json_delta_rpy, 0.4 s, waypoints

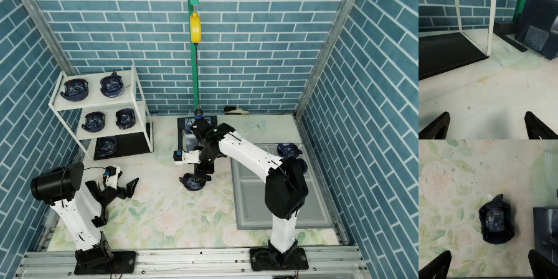R 288 -17 158, 1 37 -93, 100 1 2, 91. L 329 291 40, 86 -43 -28, -42 -90 9, 89. Camera -148 -47 896, 62 -2 -78, -2 -100 1

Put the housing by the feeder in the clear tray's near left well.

{"right": {"position": {"x": 9.3, "y": 8.8, "z": -58.1}, "rotation": {"roll": -14.9, "pitch": 1.9, "yaw": 6.0}, "grip": 1.00}, "left": {"position": {"x": 30.2, "y": 59.6, "z": 18.7}, "rotation": {"roll": 2.7, "pitch": -5.4, "yaw": 13.4}, "grip": 0.98}}
